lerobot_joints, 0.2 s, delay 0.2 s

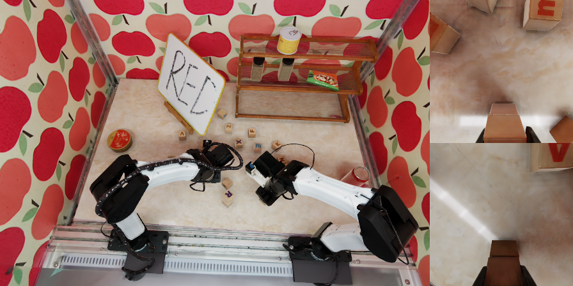R joints 45 79 43 -45 0 -1, 172 -130 56, 12 13 -98, 71 -70 0, 29. L joints -50 95 55 -37 -15 -48, 242 84 51, 34 0 -94, 0 -100 0, 30. Camera -149 27 955, 50 3 -86, 5 -100 -1
{"right_j1.pos": 44.7, "right_j2.pos": 78.7, "right_j3.pos": 42.9, "right_j4.pos": -44.6, "right_j5.pos": -0.5, "right_j6.pos": -0.8, "right_grip.pos": 31, "left_j1.pos": -50.0, "left_j2.pos": 95.2, "left_j3.pos": 55.5, "left_j4.pos": -37.0, "left_j5.pos": -15.2, "left_j6.pos": -48.0, "left_grip.pos": 31}

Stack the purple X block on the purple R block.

{"right_j1.pos": 44.5, "right_j2.pos": 78.5, "right_j3.pos": 43.6, "right_j4.pos": -46.7, "right_j5.pos": -0.6, "right_j6.pos": -0.6, "right_grip.pos": 51, "left_j1.pos": -50.0, "left_j2.pos": 95.0, "left_j3.pos": 56.2, "left_j4.pos": -38.7, "left_j5.pos": -15.0, "left_j6.pos": -48.0, "left_grip.pos": 71}
